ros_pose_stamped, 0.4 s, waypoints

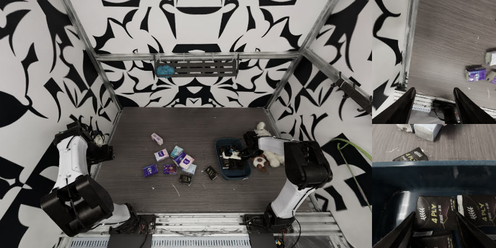R 290 -179 18, -6 63 -77, 100 8 -1, 65. L 244 453 161, 14 2 -99, 25 -97 1, 67. Camera -54 65 801, 63 0 -78, 0 -100 0
right_pose: {position: {x: 0.2899, y: -0.1792, z: 0.0184}, orientation: {x: -0.640, y: -0.690, z: -0.226, w: 0.251}}
right_gripper: {position: 0.0651}
left_pose: {position: {x: 0.2443, y: 0.4533, z: 0.1609}, orientation: {x: -0.989, y: -0.127, z: -0.071, w: 0.002}}
left_gripper: {position: 0.0671}

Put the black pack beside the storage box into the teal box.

right_pose: {position: {x: 0.2948, y: -0.1892, z: 0.0884}, orientation: {x: -0.707, y: -0.624, z: -0.243, w: 0.225}}
right_gripper: {position: 0.0659}
left_pose: {position: {x: 0.2447, y: 0.4532, z: 0.1615}, orientation: {x: -0.990, y: -0.127, z: -0.066, w: -0.002}}
left_gripper: {position: 0.0682}
